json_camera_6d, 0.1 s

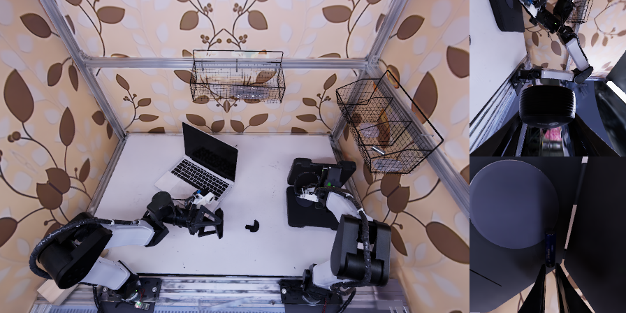R 360 160 925, 27 17 95, 11 -98 14, 11. L -54 219 720, 97 18 -14, 1 -65 -76, 57. Camera 888, -1 -63 -77
{"right": {"position": [0.360, 0.160, 0.925], "rotation": [-0.957, -0.065, 0.282, 0.109, -0.984, 0.143], "gripper": 0.011}, "left": {"position": [-0.054, 0.219, 0.720], "rotation": [0.224, -0.742, 0.631, 0.007, -0.647, -0.763], "gripper": 0.057}}

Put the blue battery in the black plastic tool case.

{"right": {"position": [0.373, 0.152, 0.943], "rotation": [-0.949, -0.080, 0.306, 0.109, -0.991, 0.079], "gripper": 0.000}, "left": {"position": [-0.054, 0.219, 0.720], "rotation": [0.224, -0.742, 0.632, 0.007, -0.647, -0.762], "gripper": 0.016}}
